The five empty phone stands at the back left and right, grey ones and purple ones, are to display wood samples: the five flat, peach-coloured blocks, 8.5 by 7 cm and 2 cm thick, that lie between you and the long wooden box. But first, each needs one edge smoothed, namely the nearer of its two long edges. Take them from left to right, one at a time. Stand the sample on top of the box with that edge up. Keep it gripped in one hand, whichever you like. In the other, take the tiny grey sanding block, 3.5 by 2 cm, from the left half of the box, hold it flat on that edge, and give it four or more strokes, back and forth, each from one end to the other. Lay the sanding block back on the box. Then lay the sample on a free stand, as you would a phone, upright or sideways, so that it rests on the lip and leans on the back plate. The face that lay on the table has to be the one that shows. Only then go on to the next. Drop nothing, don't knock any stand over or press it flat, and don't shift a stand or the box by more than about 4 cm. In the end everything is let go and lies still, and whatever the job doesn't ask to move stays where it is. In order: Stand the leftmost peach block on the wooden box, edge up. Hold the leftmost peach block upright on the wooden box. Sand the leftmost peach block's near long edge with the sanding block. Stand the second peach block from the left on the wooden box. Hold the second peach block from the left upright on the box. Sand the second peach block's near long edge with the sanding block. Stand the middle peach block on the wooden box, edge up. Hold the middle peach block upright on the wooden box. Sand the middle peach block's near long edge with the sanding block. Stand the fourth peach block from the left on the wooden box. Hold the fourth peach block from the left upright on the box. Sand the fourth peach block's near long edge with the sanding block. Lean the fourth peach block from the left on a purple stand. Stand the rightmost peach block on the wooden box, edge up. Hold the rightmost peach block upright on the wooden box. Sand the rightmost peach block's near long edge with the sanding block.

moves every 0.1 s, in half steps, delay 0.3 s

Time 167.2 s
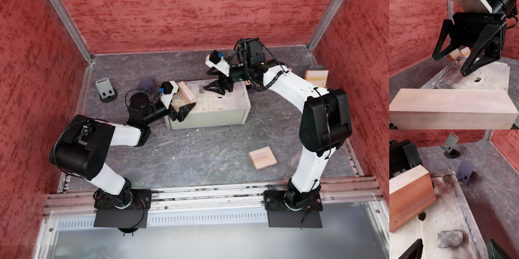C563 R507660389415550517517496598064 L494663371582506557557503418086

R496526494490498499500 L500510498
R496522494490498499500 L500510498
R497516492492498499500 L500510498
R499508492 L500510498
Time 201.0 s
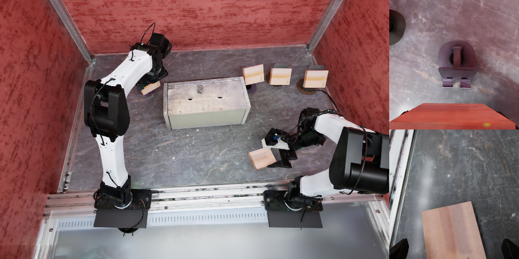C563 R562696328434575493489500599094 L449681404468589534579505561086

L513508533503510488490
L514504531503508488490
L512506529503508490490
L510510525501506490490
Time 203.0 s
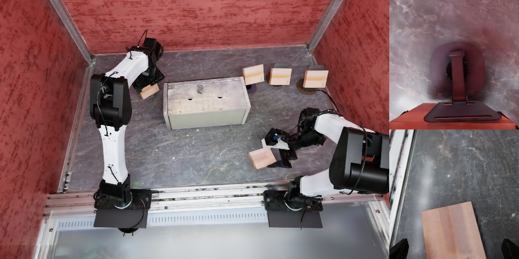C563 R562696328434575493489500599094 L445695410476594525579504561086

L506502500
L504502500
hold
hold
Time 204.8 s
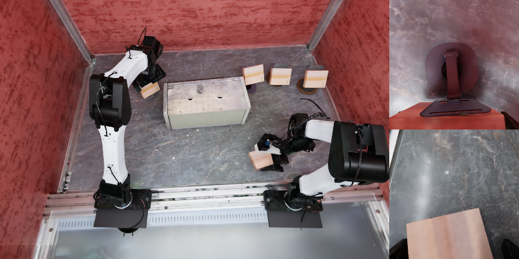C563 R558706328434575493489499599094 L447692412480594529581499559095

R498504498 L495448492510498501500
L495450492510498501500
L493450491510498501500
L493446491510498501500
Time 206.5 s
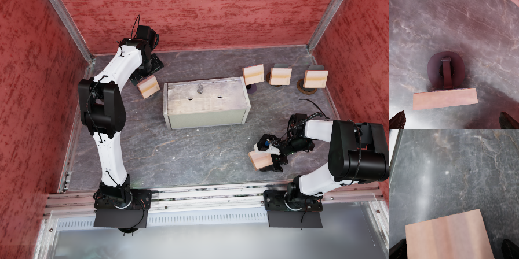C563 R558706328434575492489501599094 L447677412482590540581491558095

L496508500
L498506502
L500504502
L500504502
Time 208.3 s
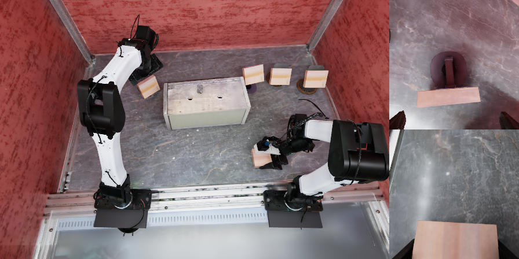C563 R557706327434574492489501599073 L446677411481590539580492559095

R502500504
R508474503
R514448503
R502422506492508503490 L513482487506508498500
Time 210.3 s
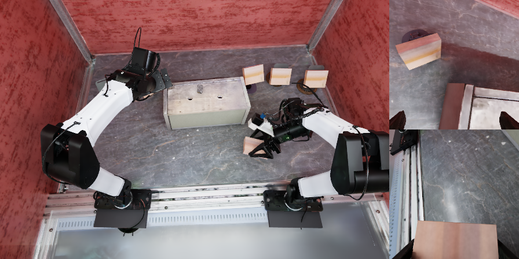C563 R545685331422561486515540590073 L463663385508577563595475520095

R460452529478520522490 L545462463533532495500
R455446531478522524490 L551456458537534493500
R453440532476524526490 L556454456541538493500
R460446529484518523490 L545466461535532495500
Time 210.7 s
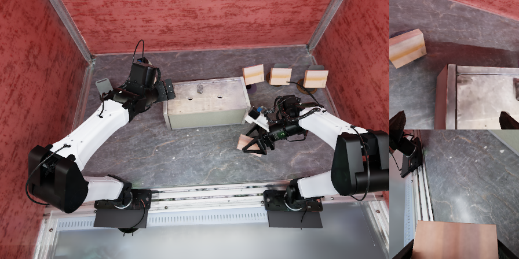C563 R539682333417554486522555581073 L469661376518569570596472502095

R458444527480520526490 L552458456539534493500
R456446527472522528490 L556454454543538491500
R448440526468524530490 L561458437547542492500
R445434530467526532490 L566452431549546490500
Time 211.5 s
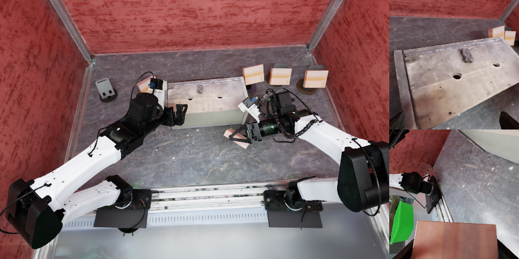C563 R528674337408538493529581552073 L483657358545547576589474463095

R451414540475524538490 L559450434555542488500
R455414543477526538490 L560450432555544486500
R460420545481526537490 L561452439553542486500
R466424543485524533490 L556452448549538486500
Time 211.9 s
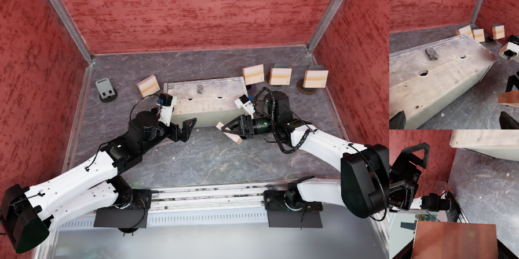C563 R520669339403525498524593527073 L492656346561532572579482441095

R473428540492522529490 L552450456545532486500
R479434532500520526490 L544452473535524485500
R486444527504516522490 L539454487529518486500
R490452523509514519490 L533456495523514486500
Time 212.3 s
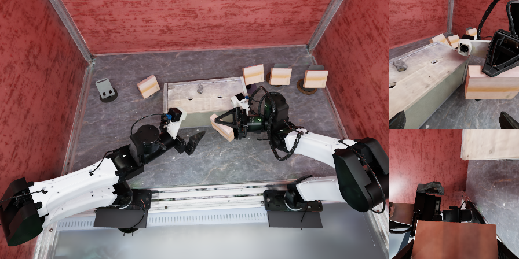C563 R514664342401514504514599506073 L500656338574520564566493425095

R494456524511512517490 L529458494519512487500
R494458520513512515490 L524454496519512485500
R495460518515510513490 L524452496517510485500
R495460516515510513490 L526450496517510485500
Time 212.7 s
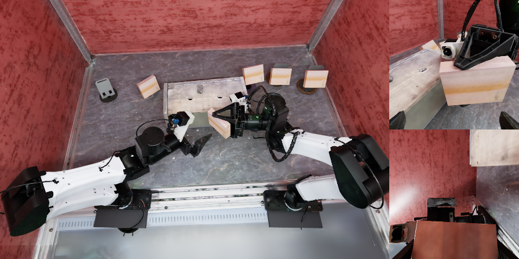C563 R512661343401509508509600498073 L505657337578516561562498421095

R495462518515510513490 L526446496517510485500
R497462516517508511490 L521442494517510483500
R497466516519508512490 L517438493517510483500
R499466514521508510490 L513440491517510483500
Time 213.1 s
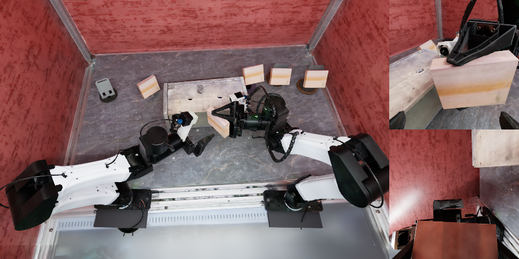C563 R511660344401507509507600494073 L507658337578516560561500421095

R499466514521508510490 L513444491515510485500
R499466514521506510490 L511446491515508487500
R499466512521506510490 L511448491513508487500
R499468510519504510490 L509454493513508487500
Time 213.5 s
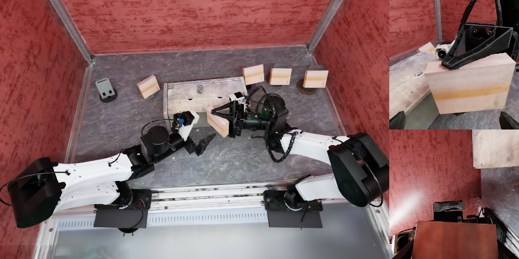C563 R511660344401506510506600492073 L508658338579514560560500420095

R499472508517504507490 L505464492509506491500
R500478506513502507490 L502478494506504494500
R500484504510502505490 L500490498
R500490502506500502490
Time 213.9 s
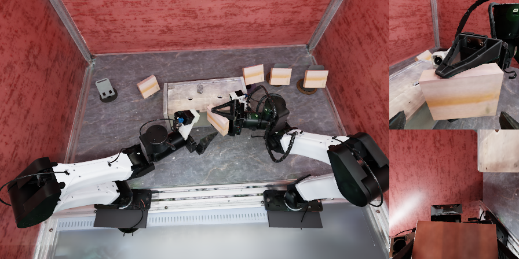C563 R511658346401504513503600496073 L510653337581508558558501419095

R500494500 L500504502
L500506500
L500508502
L498508502
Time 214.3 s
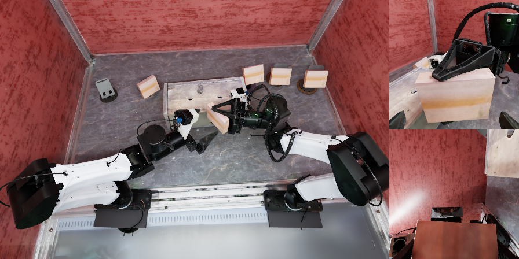C563 R511655346401501514501600501073 L510650336582504557557502418095

L498506502
L500508500
L500506500
L500506502
L498506502
L504508502
L510510503
L516512505
L516504505
L512490505
L506480506505498492500
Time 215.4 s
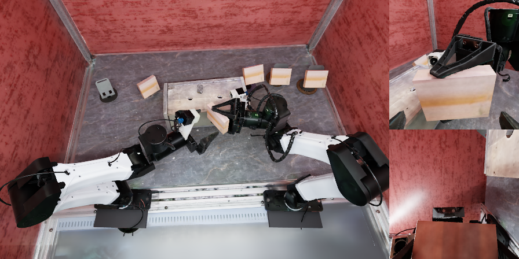C563 R511656346401501514501600501073 L511653337582507556556502417095

L502476504505498492500
L500480504503498492500
L500482504502500494500
L500484504502498494500
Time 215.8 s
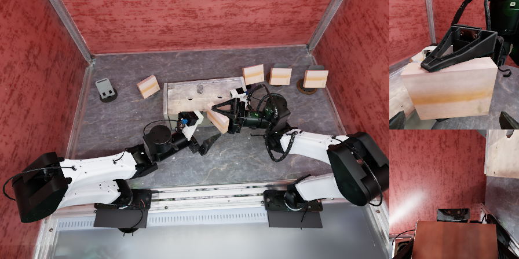C563 R511655346401501514501600501073 L512654337582509556556502417095

L502484502
L502490500
L500494502
hold
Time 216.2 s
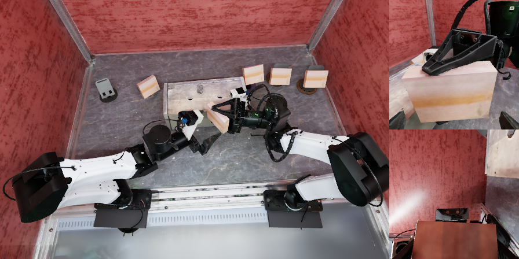C563 R511655346401501514501600501073 L513654337583507556556502417095

hold
hold
L502502504
L507500509
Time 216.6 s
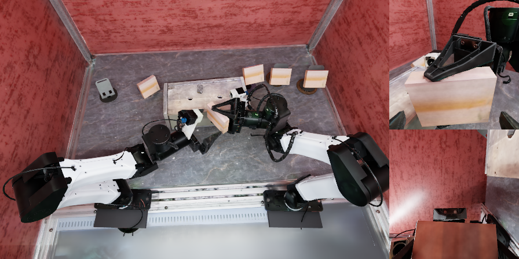C563 R511655346401501514501600501073 L513652337582505556556502417095

L515500513
L521500514
L517500509
L513498509
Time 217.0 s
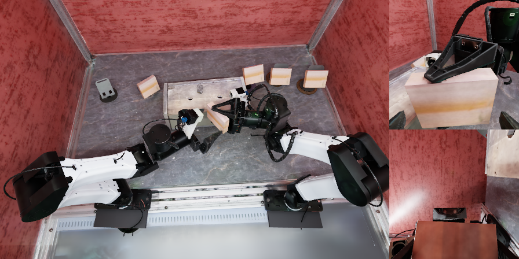C563 R511655346401501514501600501073 L513652338582505557557502418095

L511496507
L515498509
L511500507
L511502507
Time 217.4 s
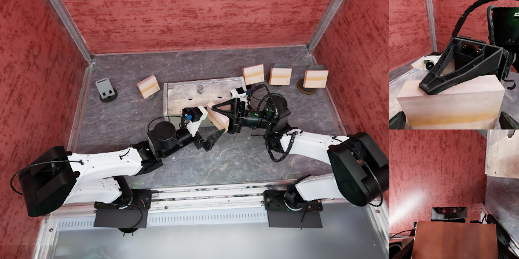C563 R511655346401501514501600501073 L516652339582506557557502418095

L511500507
L509502507
L506502504
L502504500
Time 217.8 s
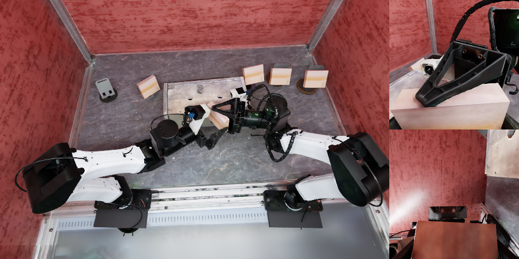C563 R511655346401501514501600501073 L518651341582505557557502418095

hold
hold
hold
L500504500
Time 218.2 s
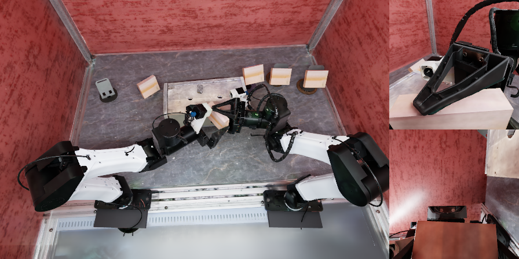C563 R511655346401501514501600501073 L519651341582505557557502418095

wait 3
L500502500500502500460
L500502498500502500460
L500502500500500500460
L500502500500500500460
L500502500500500500460
hold
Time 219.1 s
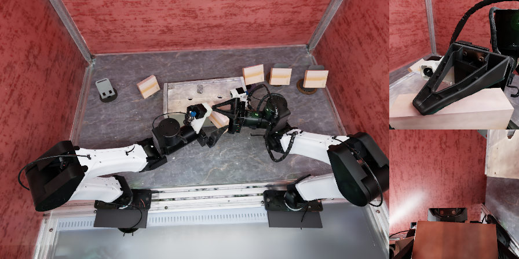C563 R511655346401501514501600501073 L519651341582505556556502417088

hold
R500500500500500500523
R500500500500500500523
R500500500500500500521
hold
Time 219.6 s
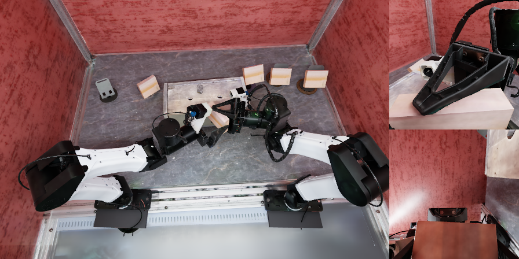C563 R511655347401501514501600501073 L519651341582505556556502417088

L498496498
L498496498
R524500496 L498496498
R549498492 L498496498
R564498497508498495500 L498496498
R568512501513494489500
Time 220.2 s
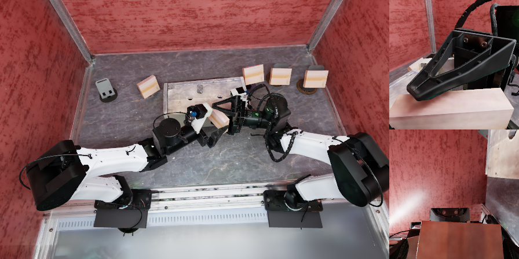C563 R511655346401501514501600501094 L519652342582506556556502417088

R539522511524488482500 L498508500
R513530517530484478500 L498510500
R490530525534482477500 L487510513
R487540533534484475500 L476510526
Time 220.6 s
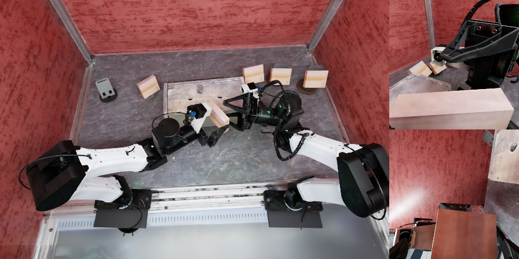C563 R520651348401500515502599510094 L519650341583504556556502417087

R487548537534486473500 L460510543
R489548537534486473500 L452512548
R489550535534488473500 L450510550500506502490
R490552531532488474500 L450508548502510502490
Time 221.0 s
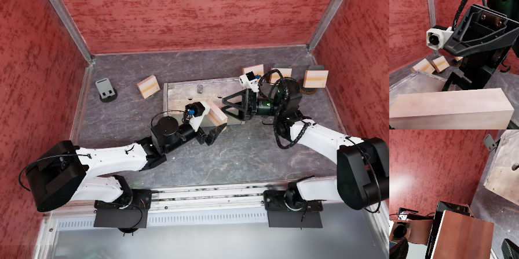C563 R519650352401505509508595530094 L518651343582505557557502418087

R495552518520490477500 L470504530502512500490
R492552519520490477500 L472508530502514502490
R492550523520490477500 L469512536502514502490
R492546521516492481500 L475508532504512500490
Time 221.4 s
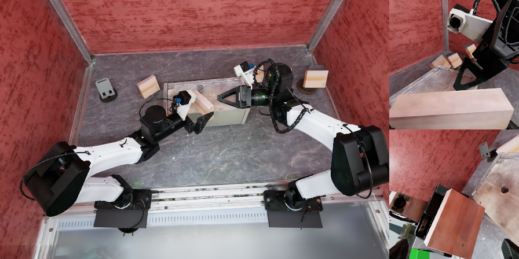C563 R516650360401515506516582555094 L506653356579507561562501421087

R492546525518492479500 L469500542508510501490
R490548525522492478500 L471490542510514499490
R492544519516494481500 L479484532512512499490
R490546519518492479500 L481486535512510499490
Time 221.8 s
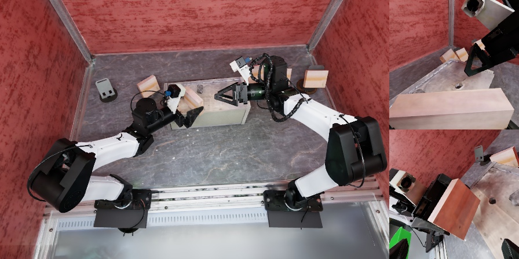C563 R515651365402521505519572567094 L499657362579510561562498421087

R490548523520490477500 L488492529514512499490
R485546535528488474469 L492502523512512499490
R485548535530488472469 L494510520512508499490
R486552531530488472483 L506504506514508499490
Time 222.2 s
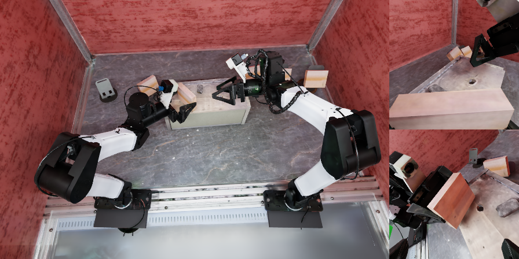C563 R514652371404528506522556580094 L493659368580511560560497420087

R486554529530488472500 L508506503512508499490
R488556531530488472500 L504512500510506501490
R487556533532488470500 L502516500508504503490
R485558535532488470500 L500516498506504502490
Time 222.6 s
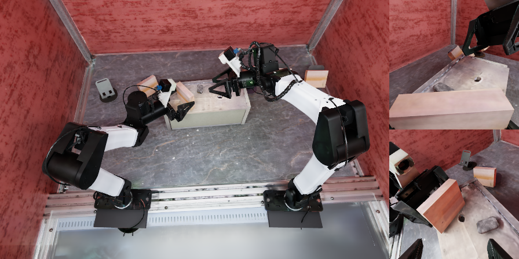C563 R511653378407536509522534591064 L492662371581509558559498419087

R481560535530488470500 L500516498
R476570522520490476500 L500514498
R477574512508494481500 L500516498
R480574504497496486500 L500516498
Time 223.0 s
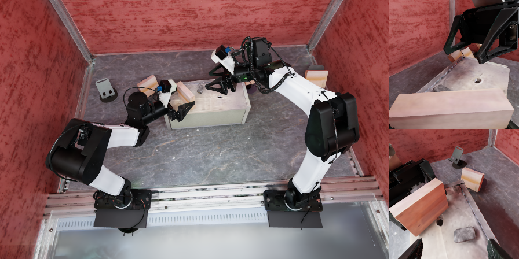C563 R508654385411543513519509598064 L492662371581506558558500418087

R482564505495498490500 L500514498
R484554505494500494500 L498514498
R486546503494500496500 L498514498
R486544499492500497500 L498514498
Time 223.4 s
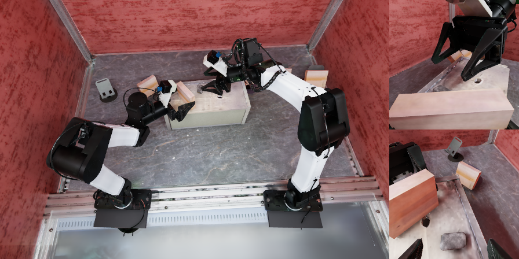C563 R504659388414548514515498599064 L493662371582506558558501418087

R488546497488500495500 L498512500
R488552495486500495500 L498512500494500502490
R488556495484502495500 L498512500494500502490
R490550495486502495500 L500512500494498502490
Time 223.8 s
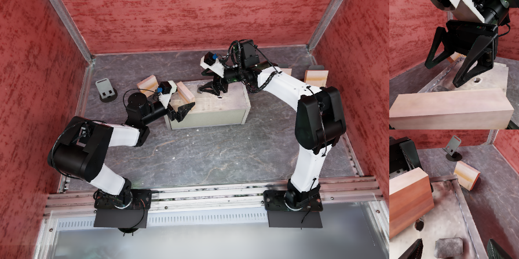C563 R502662389414548516515494599064 L493662371582505556556504417087

R494546494486502497500 L500512500494498502490
R499544492484502497500 L500512500494498502490
R501546490482502495500 L500512500494498502490
R501550488480502494500 L500510500494498502490
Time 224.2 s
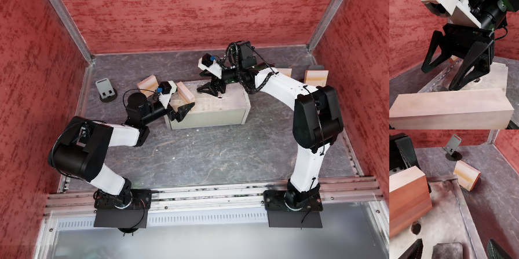C563 R500663390414548516514493599064 L493662371583505556556504417087

R501550488480502494500 L500510500494498502490
R501546488482500495500 L500510500494498502490
R503534488486500495500 L500510500494500502490
R503518490490500497500 L498510500
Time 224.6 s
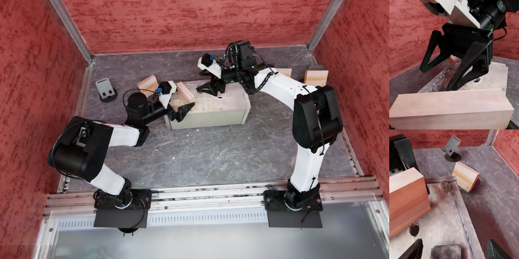C563 R500664390414548516515493599064 L493662371583505556556504417087

R503506492 L498510500
R500500496 L500510500
L500510500
R500496498 L500508500
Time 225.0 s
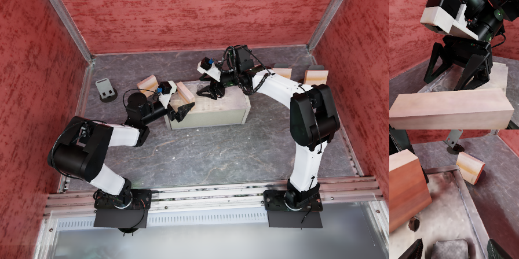C563 R500669389415551514515499599064 L493662371583505556556504417087

R498496500 L500508500
R498494500 L500508500
R498494500 L500508500
R500494500 L500506500
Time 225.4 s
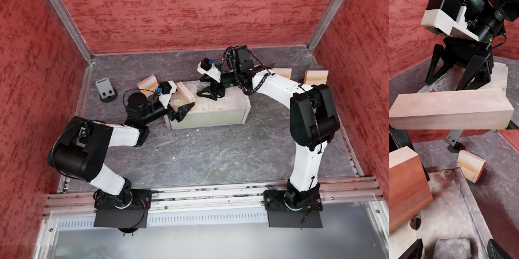C563 R500670389415551513515500599064 L493662371583505556556504417087

R500494500 L500506500
R500494500 L500506500
R500496500 L500506500
R500496500 L500506500
R500496500 L500506500
R500494500502500500460 L500504500
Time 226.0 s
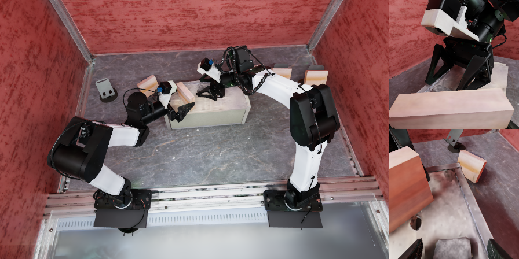C563 R500670389415552513515500599064 L493662371583505556556503417087

R500496500502500500460 L500502500
R500496500502500500460
R500496500502500500465
R500468500502500500465
R500442498502500500465
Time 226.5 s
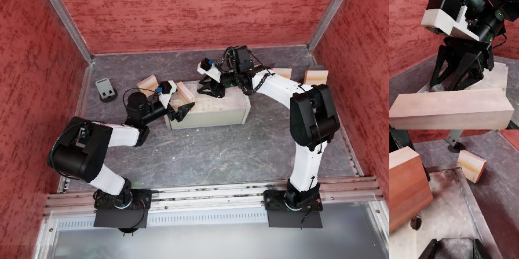C563 R500670389415551513515501599035 L493662371583506556556503417087

R497416488502496502490
R494392477506492502490
R493390465506490502490
R490392453504486502490
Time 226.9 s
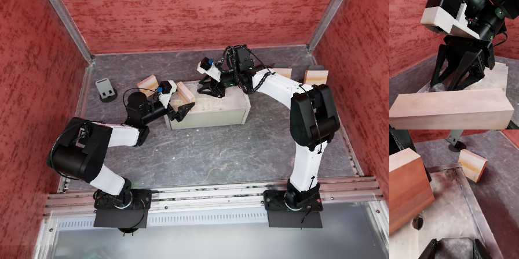C563 R500668388416552512515502599035 L493662371583506556556503417087

R488400445502486502490
R489406441500484500490
R494430453498488500490
R471460460500492500490
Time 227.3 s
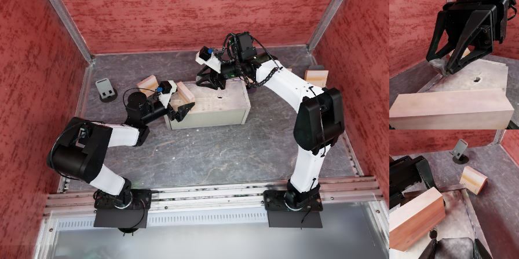C563 R498653385415551510511500599035 L493662371583506556556503417087

R453488462
R439502465
R453502480
R469506510
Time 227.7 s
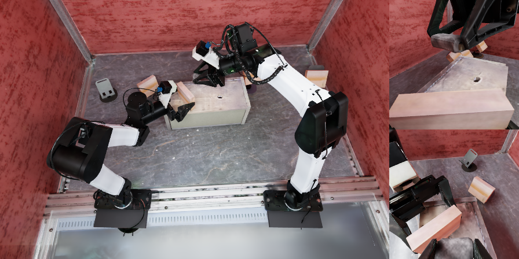C563 R495645379414551505505500600035 L493662371583506556556503417087

R478510528504506500490
R481516539502506500490
R477518540502506500490
R479516536502506500490
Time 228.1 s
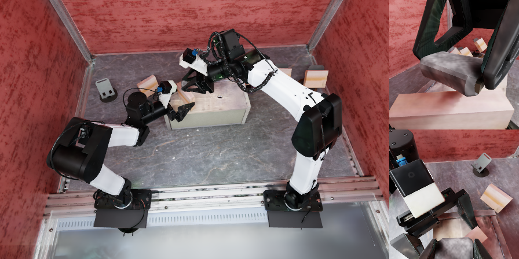C563 R486645373414551501501501600035 L493662371583506556556503417087

R484508531504506500490
R486502531506506500490
R484504531506504500490
R483506533506504500490
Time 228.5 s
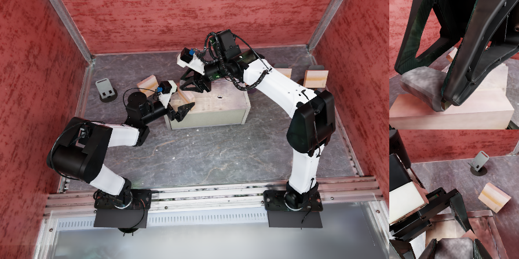C563 R484648376414551501502502600035 L493662371583506556556503417087

R484510531
R486508525
R490504521
R491502517
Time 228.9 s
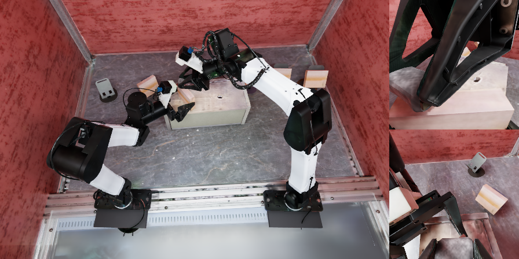C563 R483649378414551502503501600035 L493662371583506556556503417087

R491500517504504500490
R493502517
R493502517
R493502513
R495502510
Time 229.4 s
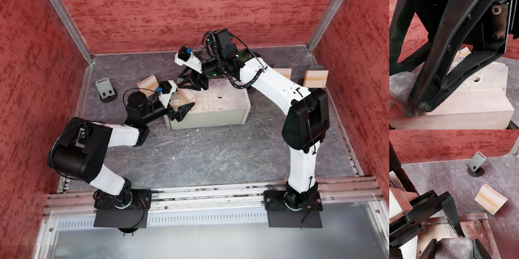C563 R482649379414551502503501600035 L493662371583506556556503417087

R498500506
hold
hold
hold
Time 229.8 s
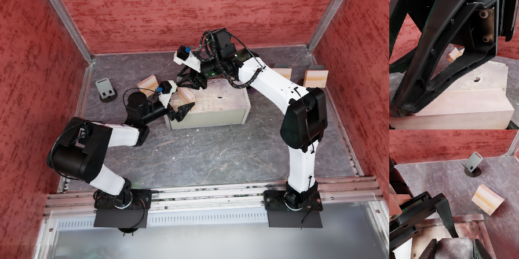C563 R481650381414551504504500600035 L493662371583506556556503417087

hold
R504498494502500502506
R507494491504500502500
R509502491
R509508489
R522504470
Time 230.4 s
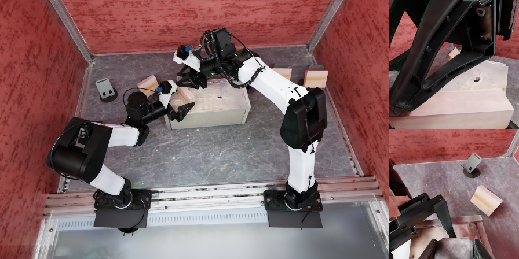C563 R481649381414551504505499600035 L493662371583506556556503417087

R536502451
R552504426
R559506414
R547506434
